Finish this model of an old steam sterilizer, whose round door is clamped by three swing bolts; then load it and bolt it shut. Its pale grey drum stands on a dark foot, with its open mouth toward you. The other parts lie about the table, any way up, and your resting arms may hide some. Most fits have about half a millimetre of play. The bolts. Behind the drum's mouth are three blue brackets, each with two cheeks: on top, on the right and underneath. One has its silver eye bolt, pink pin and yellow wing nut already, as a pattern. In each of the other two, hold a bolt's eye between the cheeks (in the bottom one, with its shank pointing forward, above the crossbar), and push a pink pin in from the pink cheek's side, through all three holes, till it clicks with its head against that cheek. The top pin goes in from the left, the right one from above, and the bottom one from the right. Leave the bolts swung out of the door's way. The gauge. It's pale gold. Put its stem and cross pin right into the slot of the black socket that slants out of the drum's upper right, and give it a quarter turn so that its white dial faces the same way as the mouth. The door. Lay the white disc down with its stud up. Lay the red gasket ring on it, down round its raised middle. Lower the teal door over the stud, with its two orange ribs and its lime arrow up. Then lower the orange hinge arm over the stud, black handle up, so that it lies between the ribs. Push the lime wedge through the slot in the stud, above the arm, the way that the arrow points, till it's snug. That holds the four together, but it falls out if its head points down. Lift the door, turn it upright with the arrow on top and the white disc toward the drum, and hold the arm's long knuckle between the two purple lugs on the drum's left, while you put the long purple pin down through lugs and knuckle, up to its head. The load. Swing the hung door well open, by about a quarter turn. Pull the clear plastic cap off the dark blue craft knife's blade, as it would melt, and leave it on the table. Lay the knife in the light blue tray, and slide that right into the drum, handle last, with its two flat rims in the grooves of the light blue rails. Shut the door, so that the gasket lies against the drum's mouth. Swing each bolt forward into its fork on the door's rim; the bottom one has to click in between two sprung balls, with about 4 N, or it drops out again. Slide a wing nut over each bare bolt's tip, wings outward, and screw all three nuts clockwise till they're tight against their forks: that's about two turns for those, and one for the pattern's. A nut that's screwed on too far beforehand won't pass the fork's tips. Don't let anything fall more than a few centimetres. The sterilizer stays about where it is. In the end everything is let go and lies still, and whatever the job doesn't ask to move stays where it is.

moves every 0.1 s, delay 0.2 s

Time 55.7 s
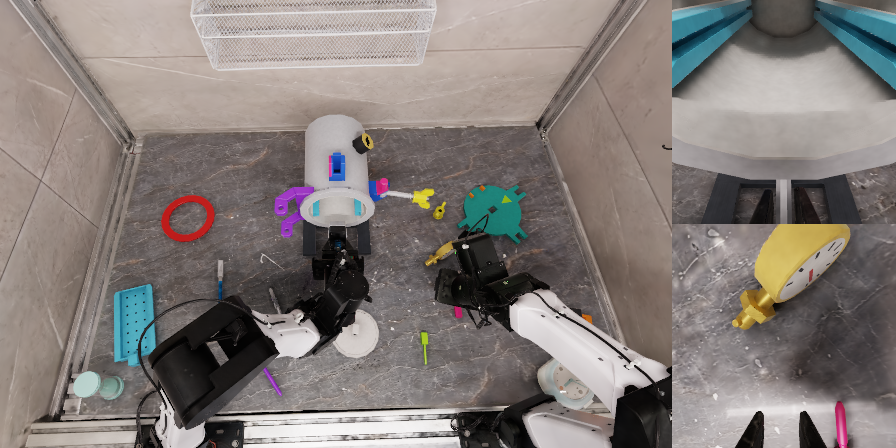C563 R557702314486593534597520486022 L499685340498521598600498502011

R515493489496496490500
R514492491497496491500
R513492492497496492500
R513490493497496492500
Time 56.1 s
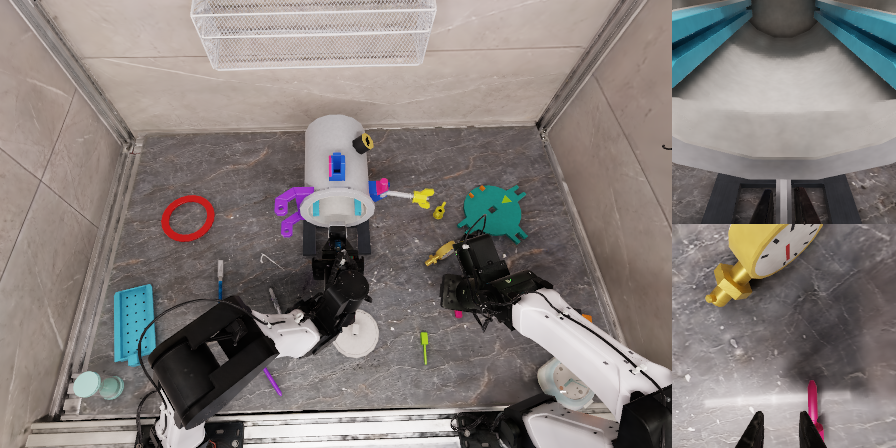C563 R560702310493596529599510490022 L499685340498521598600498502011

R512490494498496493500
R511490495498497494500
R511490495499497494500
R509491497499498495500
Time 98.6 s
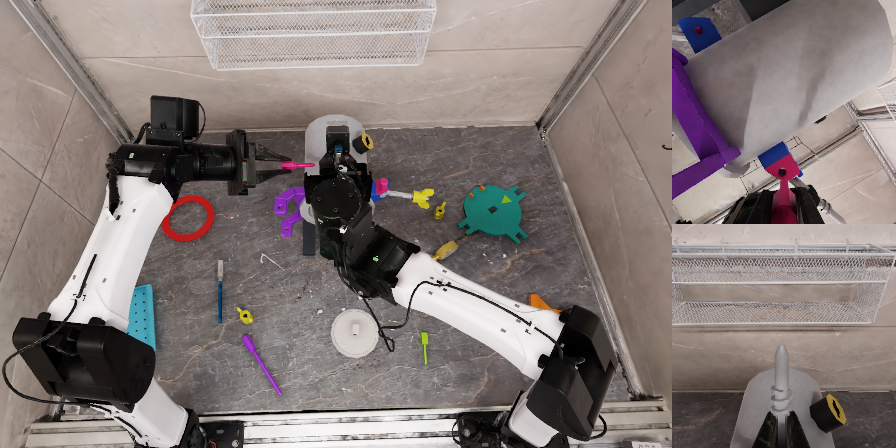C563 R498627353498507600600500502008 L478637349586543527499449586013

L508499500
L509499499500501500490
L510500499
L508500499
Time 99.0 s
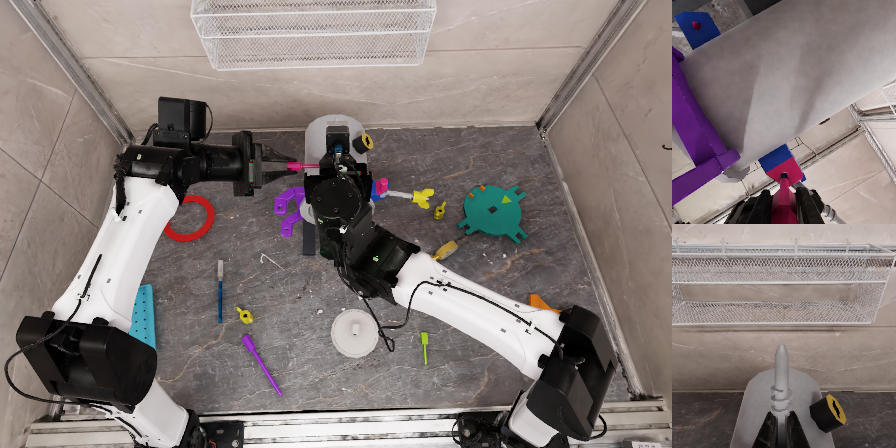C563 R498627353498507600600500502008 L480637349587543526499449586013

L505500500
L503500501
L502500502
L502500501
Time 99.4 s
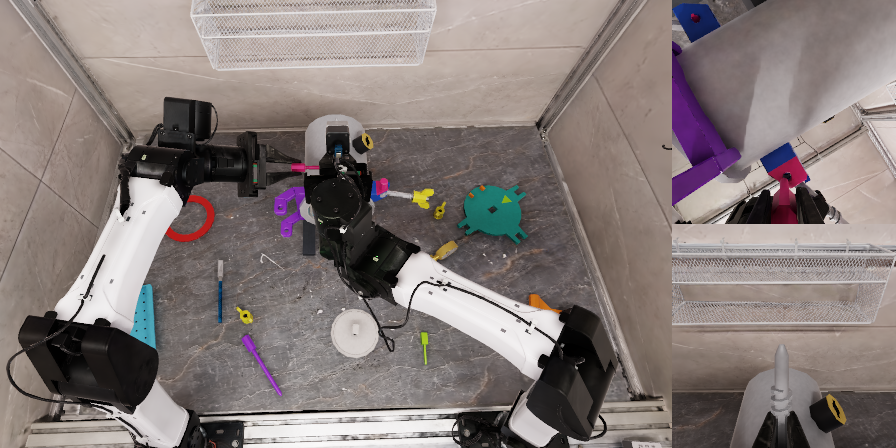C563 R498627353498507600600500502008 L481637348587543525500450586013

L502500501
L502500501
L502500501
hold
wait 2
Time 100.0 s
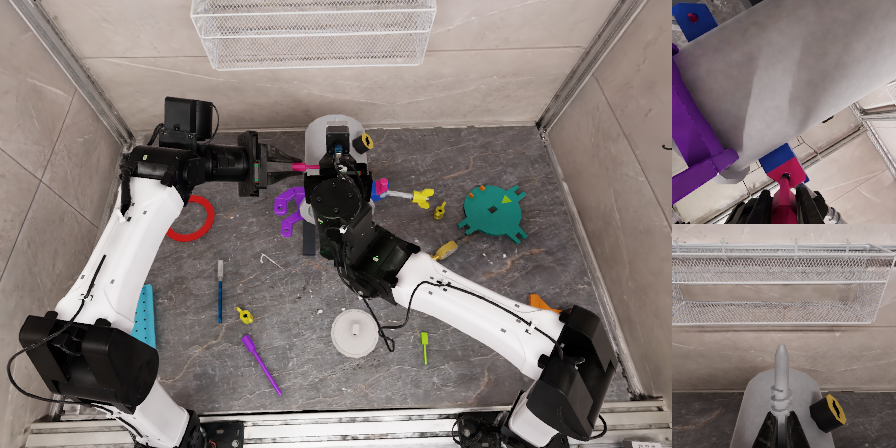C563 R498627353498507600600500502008 L482637349587543526500449586013

hold
L501500501
hold
L502500501
L503500502
L503500502
L503500502
L502500502
L502500502
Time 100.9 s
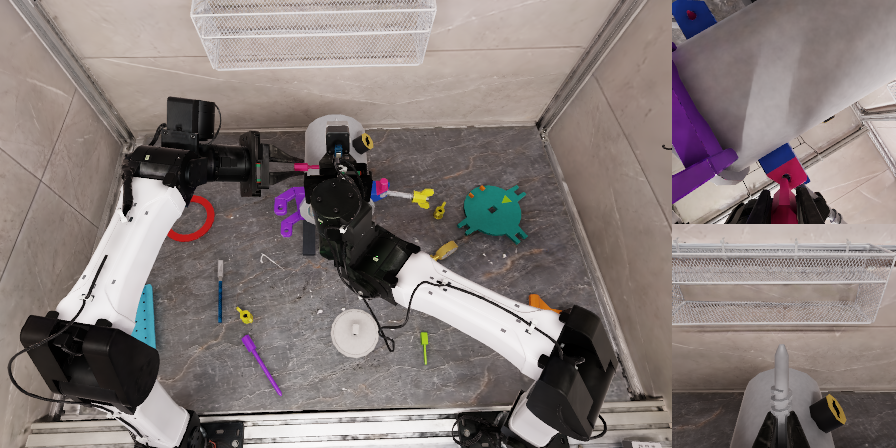C563 R498627353498507600600500502008 L483637349587543525500449586013

L502500503
L503501503500499500490
L503500503
L504501503
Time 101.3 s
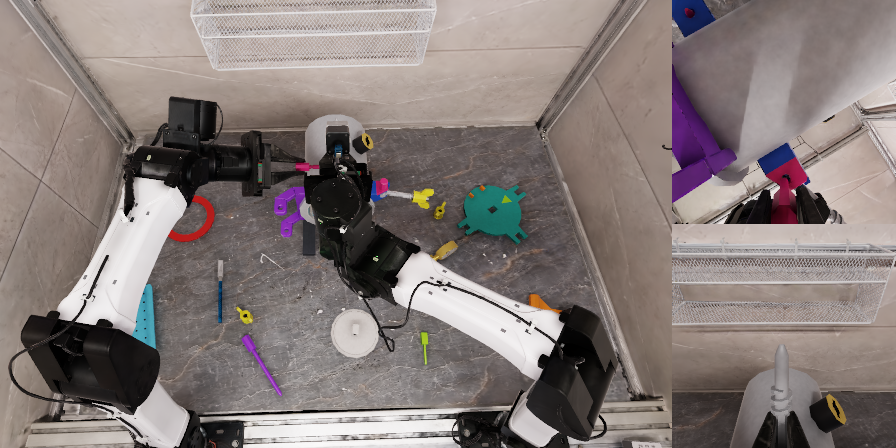C563 R498627353498507600600500502008 L483637349587543525500449586013

L505501502
L506501501
L506501501
L507501501
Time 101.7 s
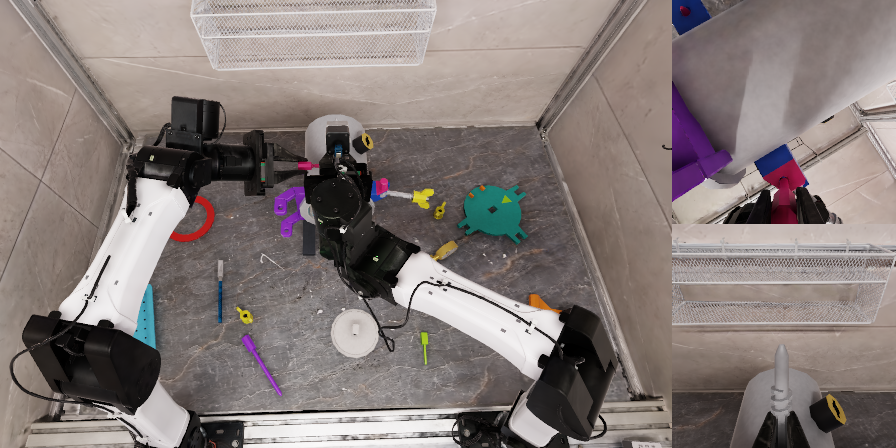C563 R498627353498507600600500502008 L485637349586543526499449586013

L506501501
L506501500
L504501500
L503501500
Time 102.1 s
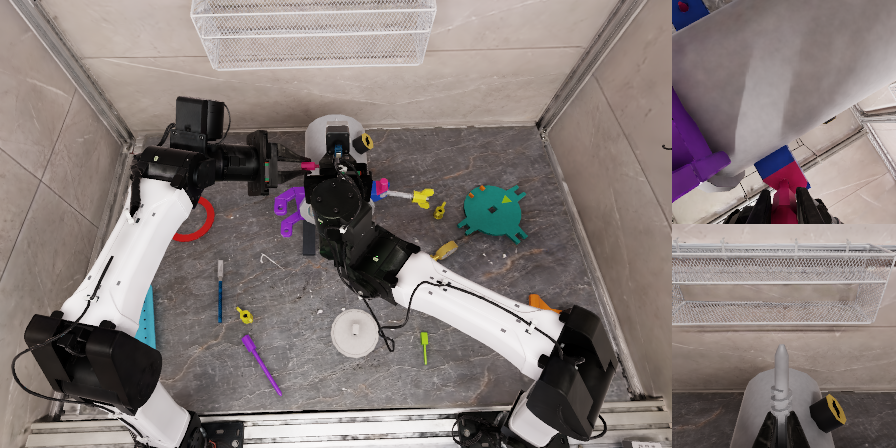C563 R498627353498507600600500502008 L486637349586543526499450586013

L502501500
L502501500
hold
hold
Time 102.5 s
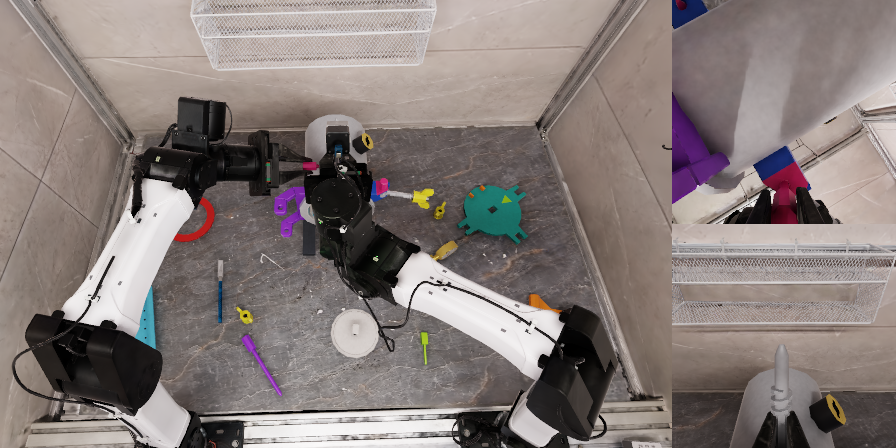C563 R498627353498507600600500502008 L486637349586543526499450586013

hold
hold
L501500501
L502499502
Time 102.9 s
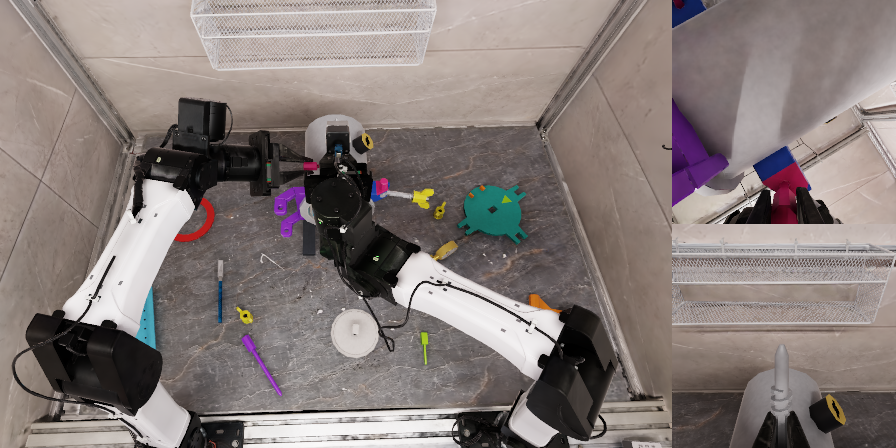C563 R498627353498507600600500502008 L487637349587543526499449586013

L505499502
L507499502
L508500502
L509500502
L508500502
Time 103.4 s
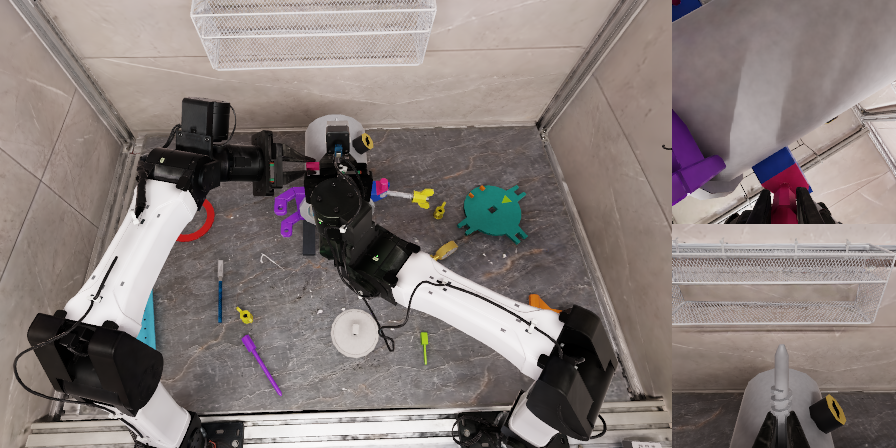C563 R498627353498507600600500502008 L488637349586543526499449586013

L508500501
L510500501
L509500501
L508501501
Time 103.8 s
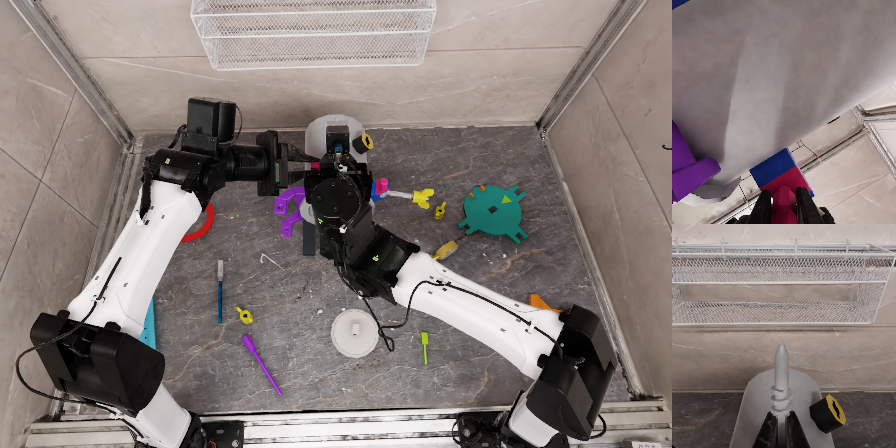C563 R498627353498507600600500502008 L490637349586543527499449586013

L507501500
L506501500
L506501501
L506501500
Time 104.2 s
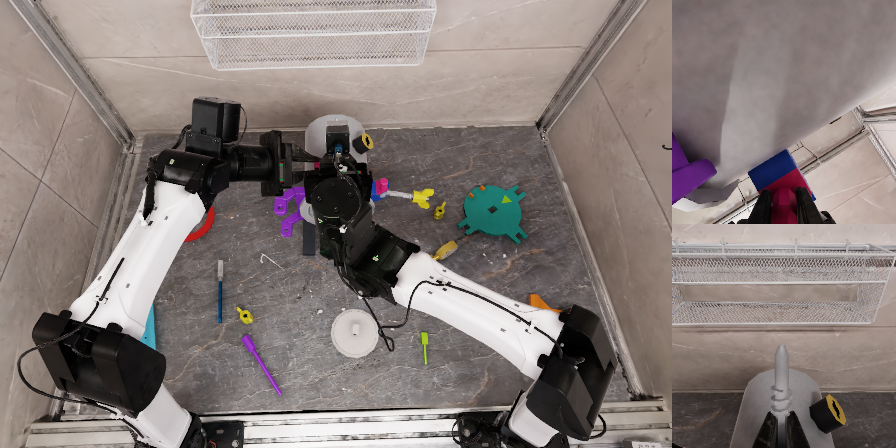C563 R498627353498507600600500502008 L491637349586544527498449586013

L506500501
L505501501
L506501501
L505501500
L505501501
L505501501
L505500501
L505500501
L505500501
L505500501
L505500501
L504500501
L504500501
R500500500500500500516 L505500501500502499514
R500500500500500500516 L504500501500502499511
R500500500500500500512 L503500500500501499509
R502500501 L495500501
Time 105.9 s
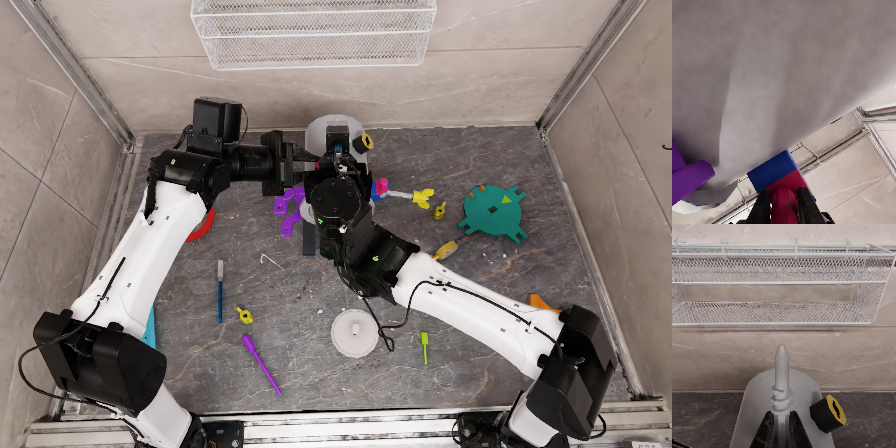C563 R498627353498507600600500502016 L493637349586543527499449586019

R504500503 L495499500
R504500502 L495499500
R504500497 L489499495497500501500
R504501491500502499500 L483499490495500501500
R504503482498501499500 L475495488496500502500
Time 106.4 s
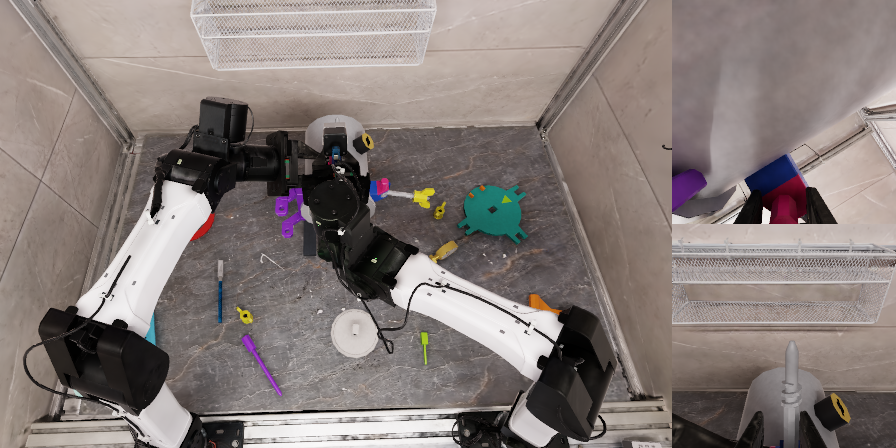C563 R497627352497507600600500503023 L494637349587543526499449586024

R504504473497500498500 L467490487497499502500
R511506472496499497500 L464485488499498502500
R518505477495500497500 L465481485
R526507485493501498500 L468478484502499503500
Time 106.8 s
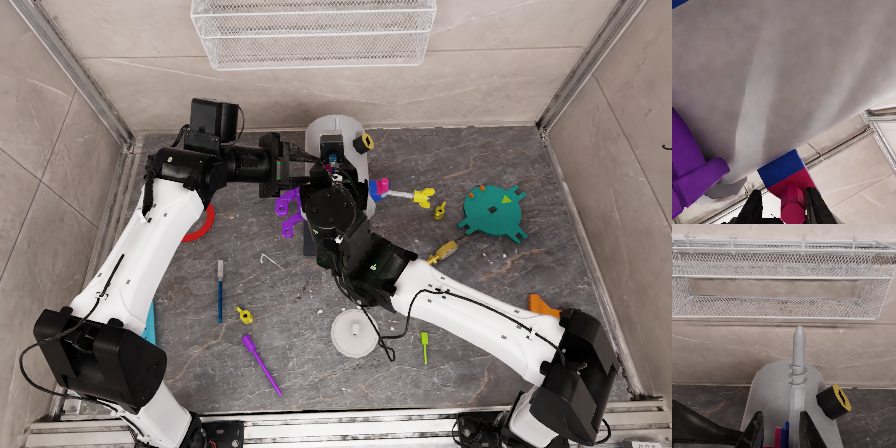C563 R496628348495509599600499505023 L489638348587543523500453588024

R527510489492501498500 L469476484504499504500
R529516490490500497500 L477476484509500506500
R530520490489499496500 L484478484513502509500
R531525488487499495500 L495479482517504512500
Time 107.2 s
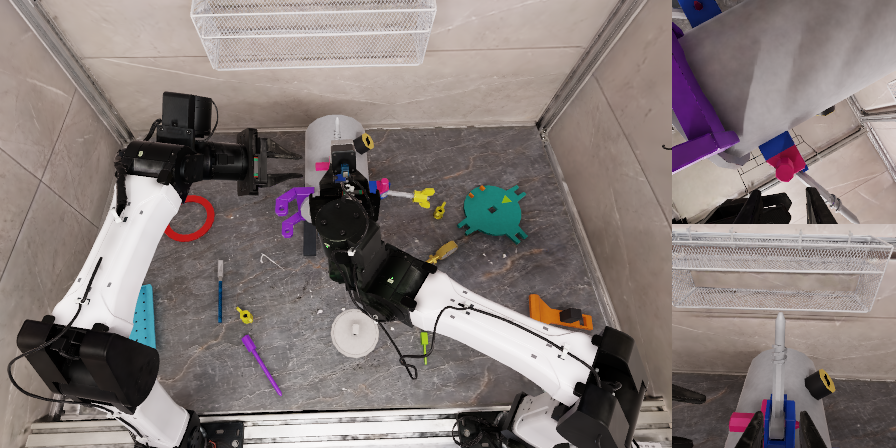C563 R500628343494513599600498506023 L481634347586544525500451587024

R531528485485498495500 L501479484520505514500
R534531481483498495500 L505482483521506515500
R538534478482499496500 L506483483520506514500
R536532478483499496500 L501486486517504513500
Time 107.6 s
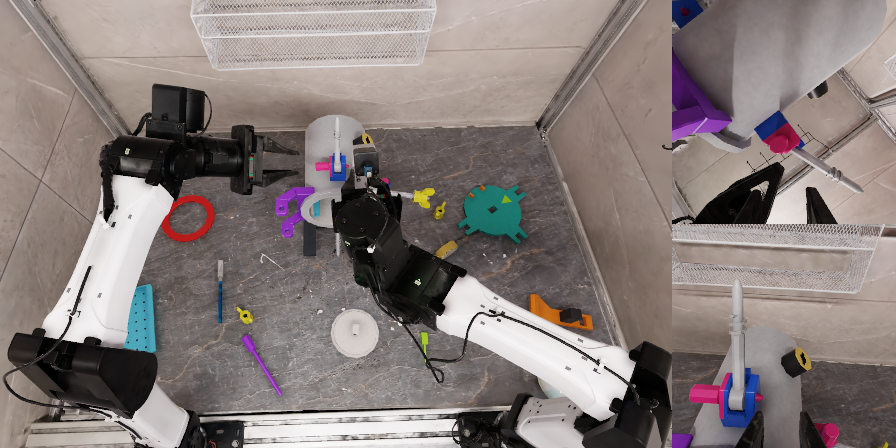C563 R509632341493523597600496508023 L482629345584546527509439578024

R536532476483500498500 L498486487516502513500
R537533474483500499500 L497486487517502512500
R539535471482501499500 L498485486517503512500
R541537472481501502500 L500482485519504513500
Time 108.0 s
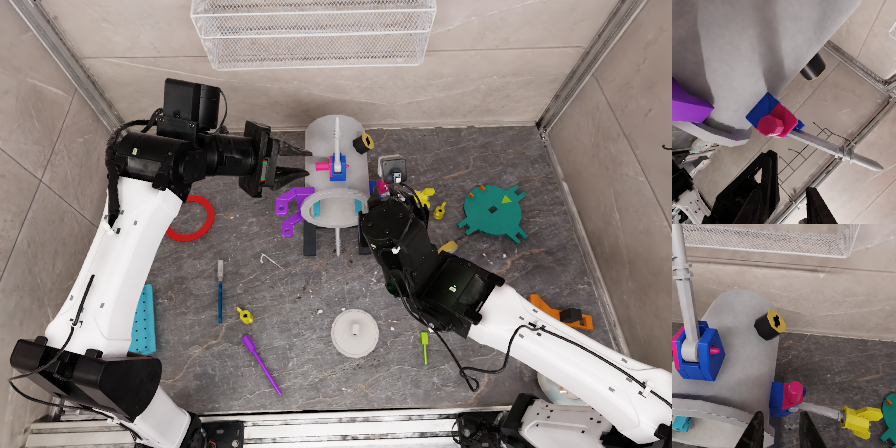C563 R519638336493536593599496509023 L487626343582550528521428567024

R539539473480501504500 L501479485521505514500
R530535478483501503500 L498483487518503512500
R526540485481502505500 L497484487519504512500
R525545492478504507500 L497485488520504513500
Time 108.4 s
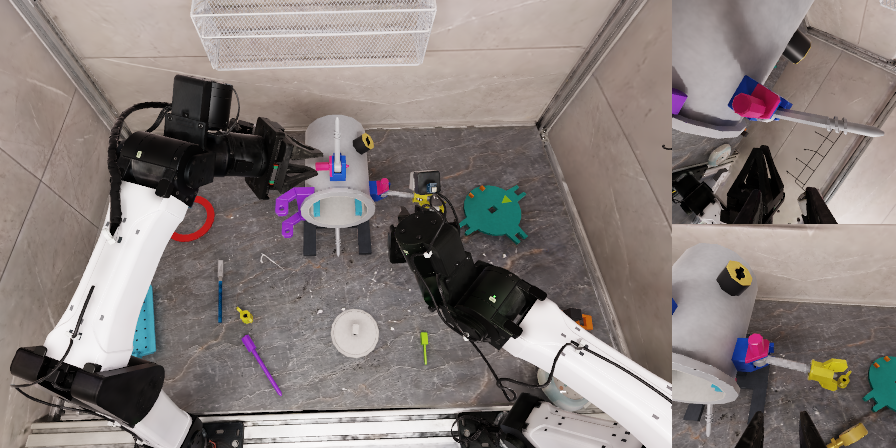C563 R530644330492550586600500509023 L491622340580552530532421552024

R521540494481504505500 L495486490517503511500
R522543495480505507500 L495487497519504512500
R521548496478505508500 L494492506520505513500
R516543495481504506500 L493495506517503511500
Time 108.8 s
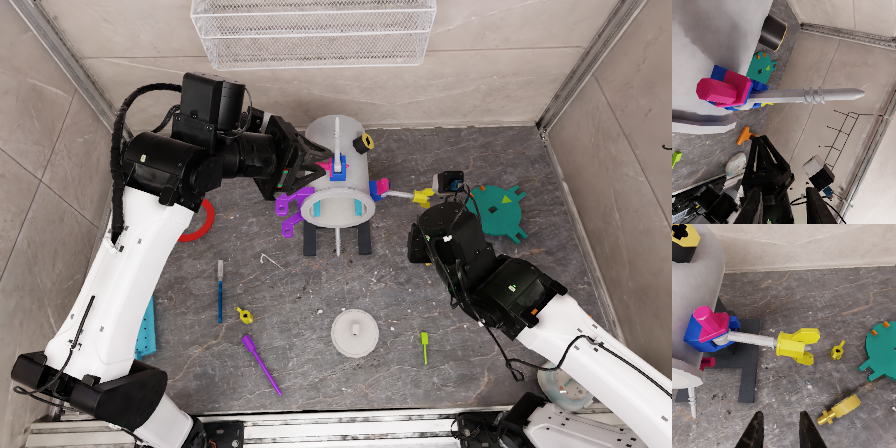C563 R538652330492561578600509503023 L494619338578553532541417537024

R519544493480506507500 L494506517515503512500
R518544490479506510500 L494517526513503514500
R522546490477508513500 L494517528512502513500
R526548489475510514500 L492516523510501511500
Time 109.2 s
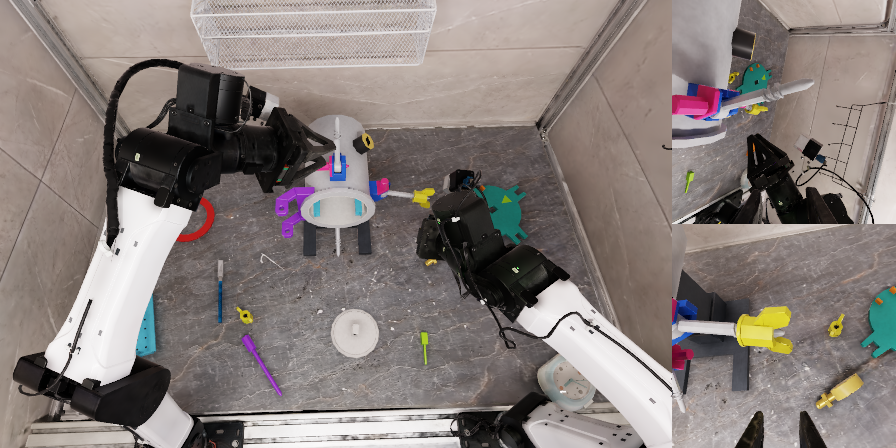C563 R543660331490572569598517496023 L495615340577552537549415519024

R521545485475509515500 L489511511506500509500
R518542482475509516500 L488503506505499506500
R517539480476510517500 L489501504504498505500
R516537479477511518500 L489503503502497505500
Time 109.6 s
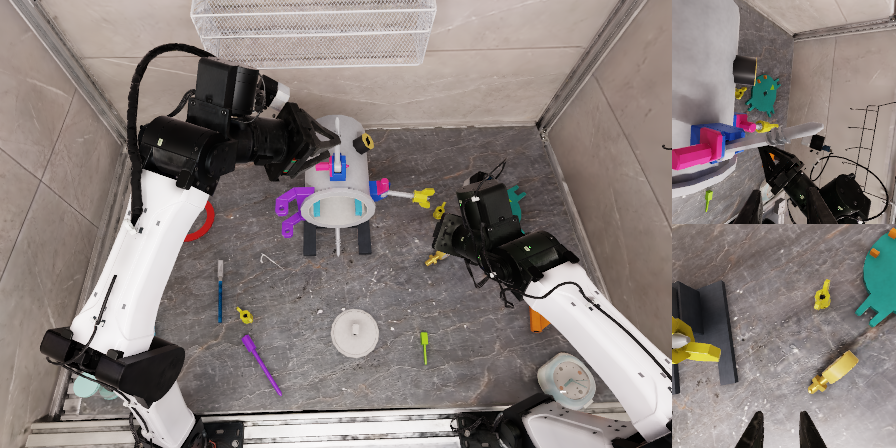C563 R551670333486582555594529481023 L496619345575554537555417510024

R515534477477511519500 L489504503501497505500
R514532476477512519500 L489504504501496505500
R511528475478510516500 L490503503501497504500
R507525474480508513500 L492503503500497503500
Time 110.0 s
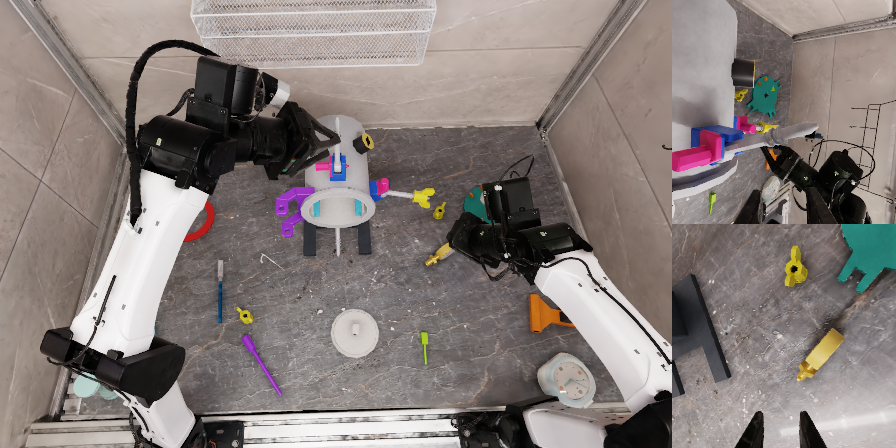C563 R558676331478587543584539463023 L496619345575555538556418508024

R505522474481507510500 L494502501
R505520475482507509500 L497500500
R507520479478508509500
R507518484474509509500 L500498499
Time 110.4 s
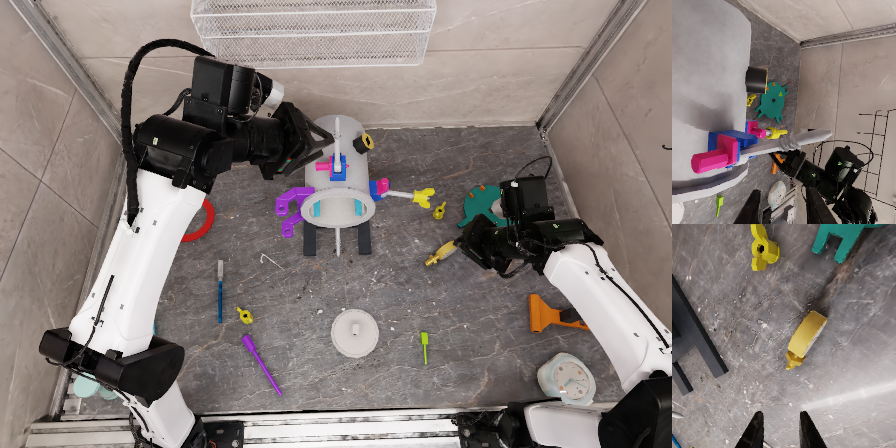C563 R561681329471590534575543450023 L494620346572557540559420510024

R505515495472509508500 L501498499
R502510503472509507500 L501498499
R500509504473508506500 L501498499
R500511500474507505500 L501498499
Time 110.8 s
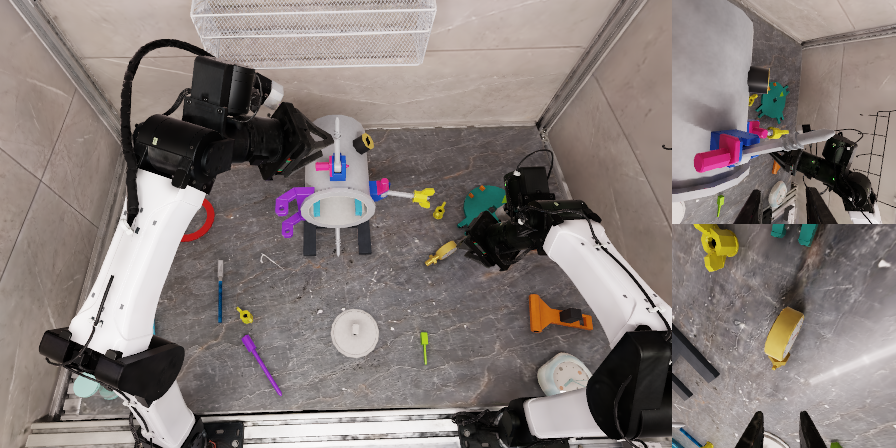C563 R564685330467593518567537436023 L494620346571558540559420510024

R500511493476506505500 L501498499
R501511488477506504500 L501498499
R501510486479505504500 L501498499
R500509487480505503500 L501498499
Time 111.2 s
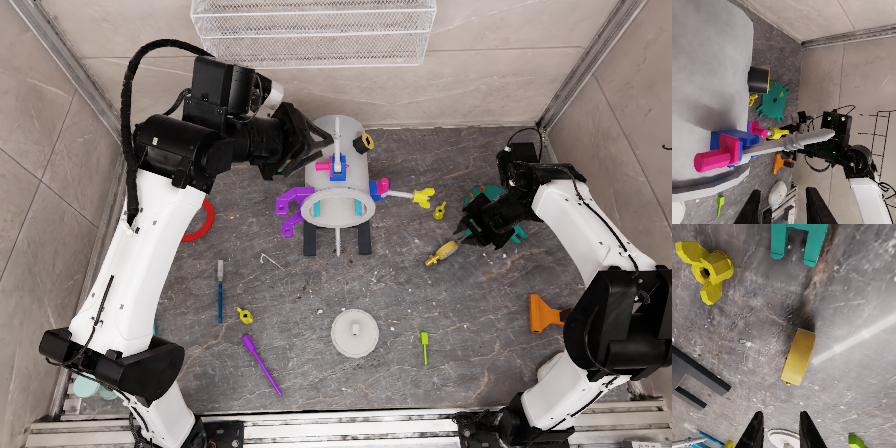C563 R564687338464593505562528427023 L494620346571558540559420510024

R500509486481505503500 L500498499
R500508486481504503500
R500508485481504503500
R501508485482504503500
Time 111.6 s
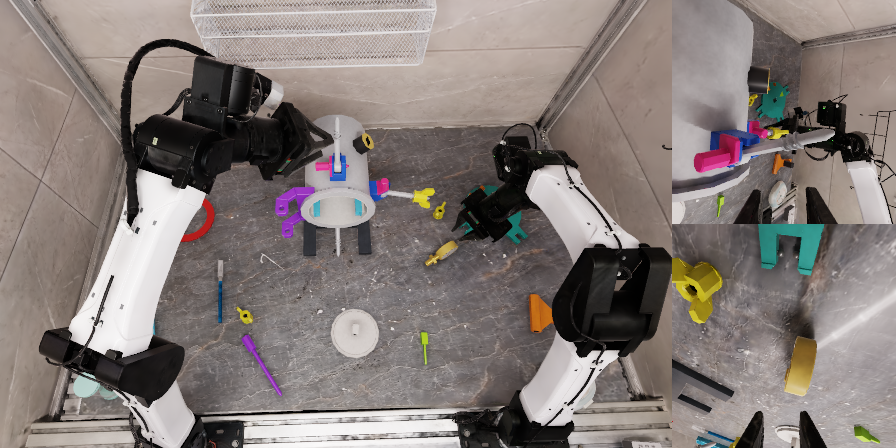C563 R564690340463593496559521422023 L494620346571558540559420510024

R500508483482504503500
R500508482482504503500
R500507483482504503500
R500507484482504503500
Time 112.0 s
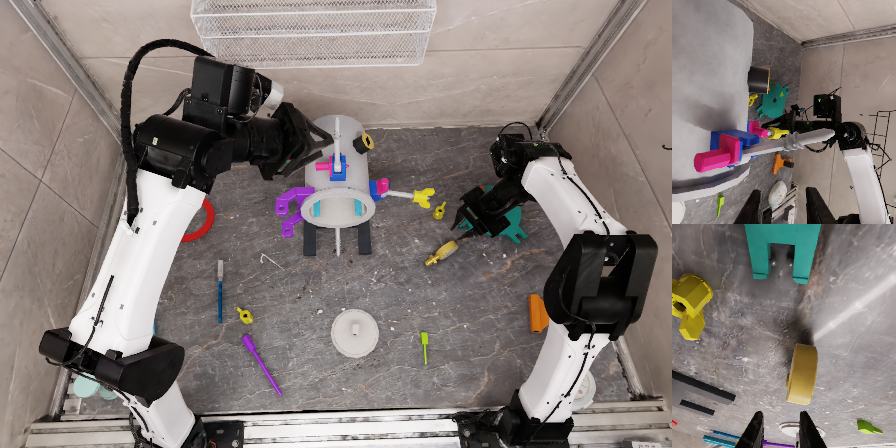C563 R564692342461592490557515419023 L494620346571558540559420510024

R501508484483504502500
R501508484483504502500
R500505483485503502500
R500504483487503502500
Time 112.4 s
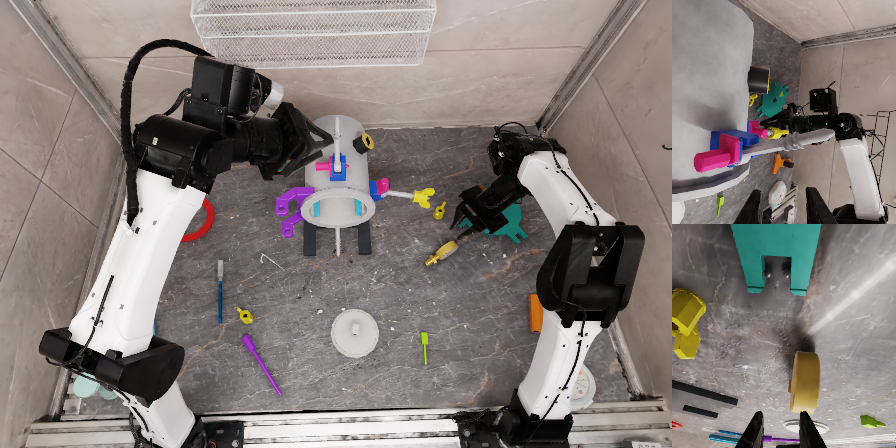C563 R565694343460590484554510417023 L494620346571558540559420510024

R500503483488502502500
R500502483488502502500
R500502483488502502500
R500502482489502501500
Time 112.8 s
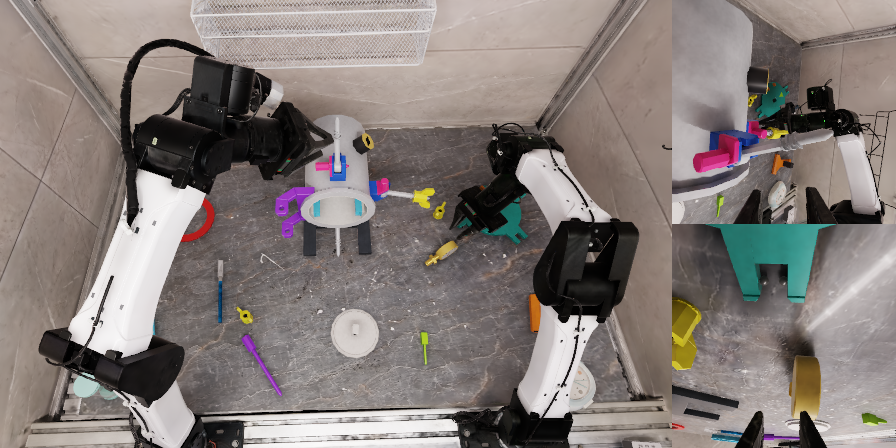C563 R565695344459590482553507416023 L494620346571557540559420510024

R499502481489502501500
R500502481489502501500
R499502481489501501500
R499502482490501501500
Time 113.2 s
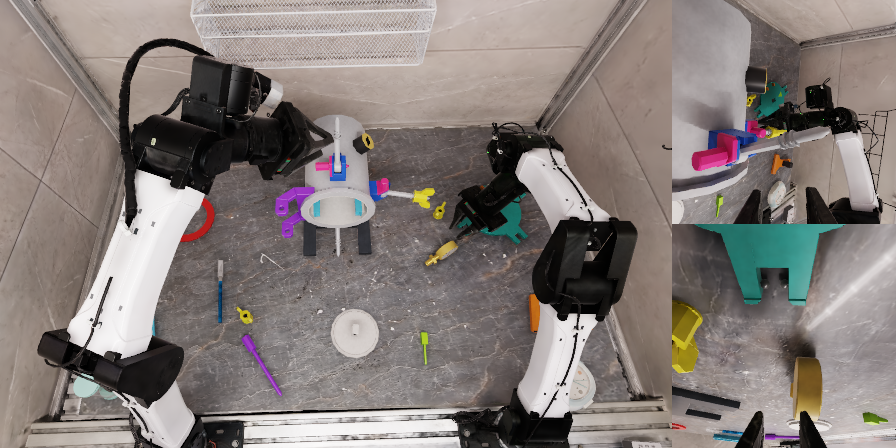C563 R565695344459589482553507415023 L494619346572557540559419510024

R500502486492501501500
R500501490495501501500
R500501493497500501500
R500502496
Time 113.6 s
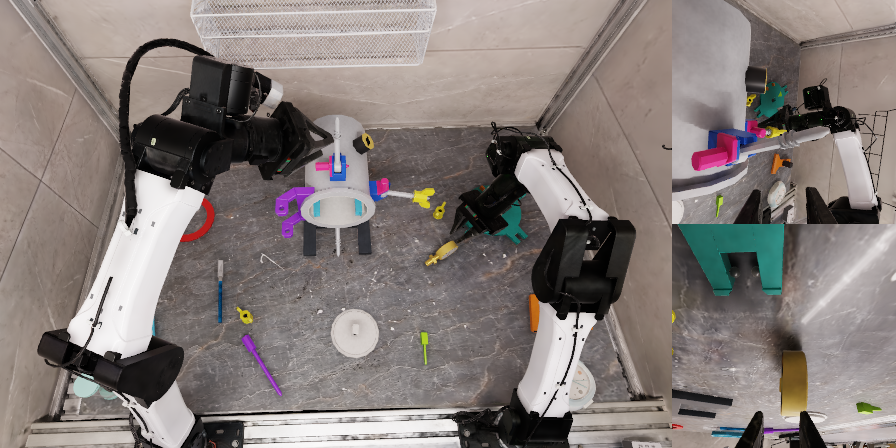C563 R565695341459588476552501414023 L494619346572557540558419510024

R499501498
hold
hold
hold
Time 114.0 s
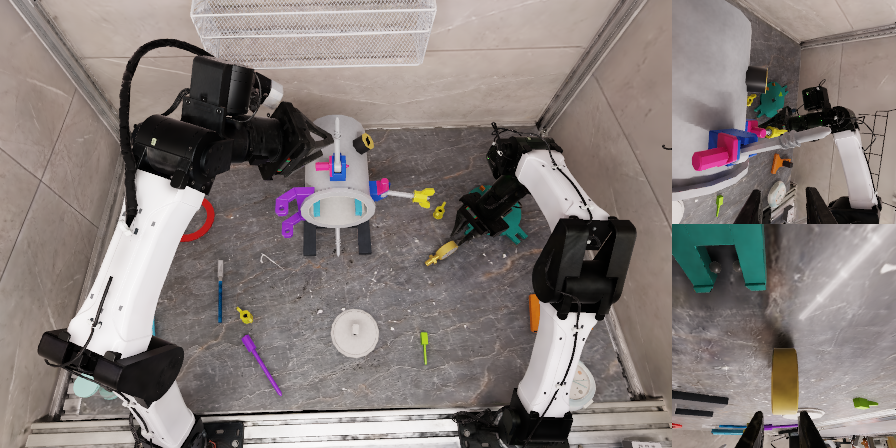C563 R565695340458587474551499414023 L494619346572557540559420510024

R500500501500500500513
R500500501501500500513
R500500501501500500507
hold
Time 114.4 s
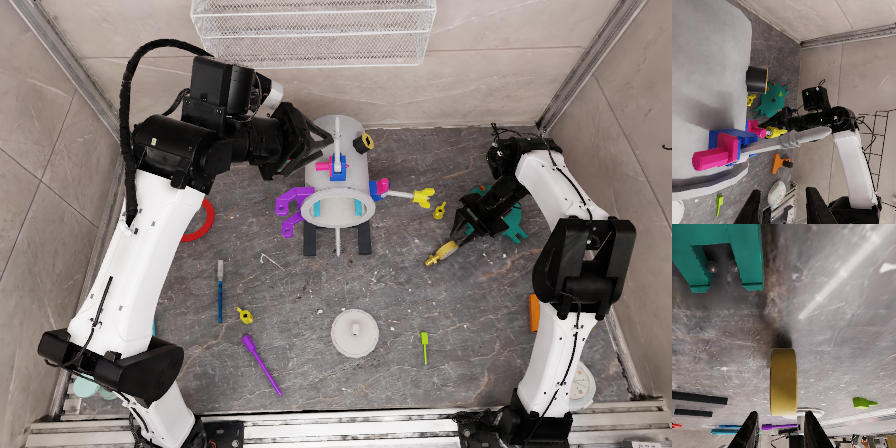C563 R565695339458587474551499414032 L494620346572557540559420510024

R500500502
R500499502
R496508504503500499500
R493515505505500499500
R494515506506500499500
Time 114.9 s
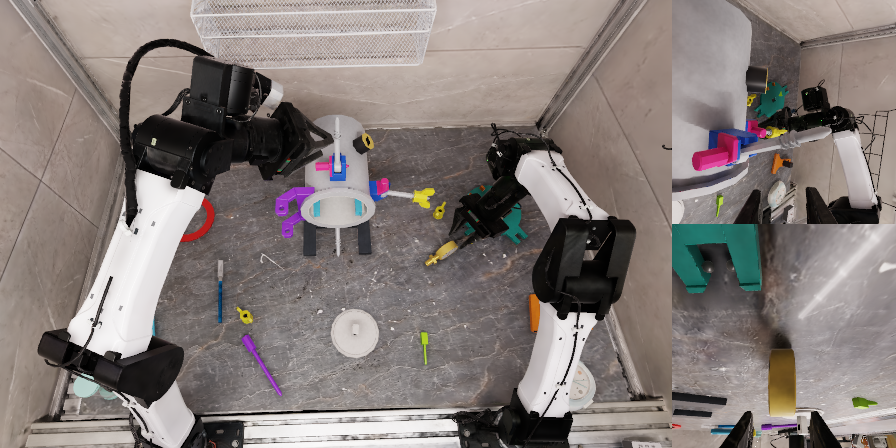C563 R565696339458587474551499414035 L494620346572557540559420510024

R493511504505500499500
R492505504505500500500
R492503502504500500500
R493501501503500500500
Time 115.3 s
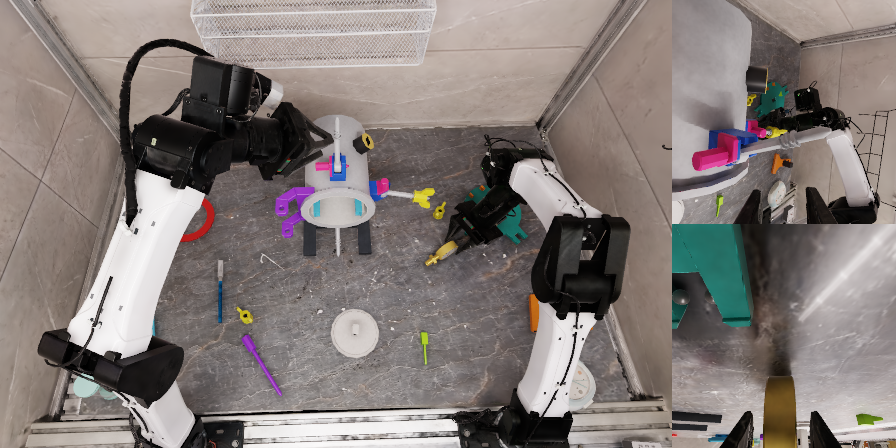C563 R564702338458587474551499414035 L494620346572557540559420510024

R494499501503501499500
R495496502503501499500
R495496500
R494495500503500500500
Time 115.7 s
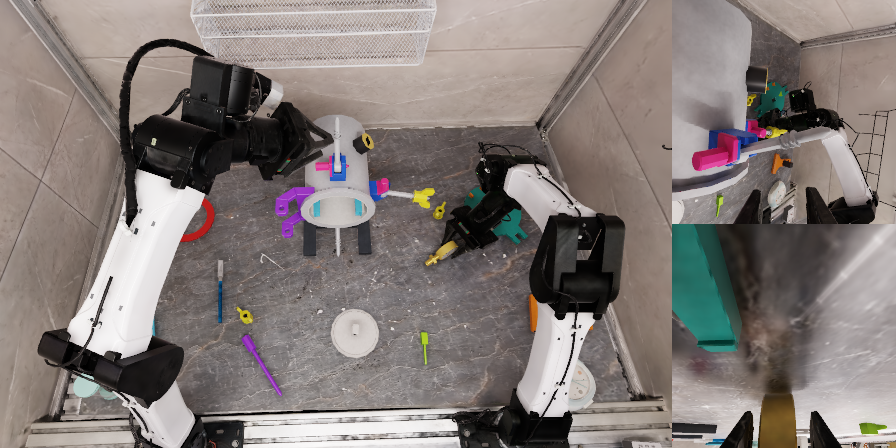C563 R563706337458587473552498414035 L494620346572557540559420510024

R495495500
R495494500
R495494500
R495494500
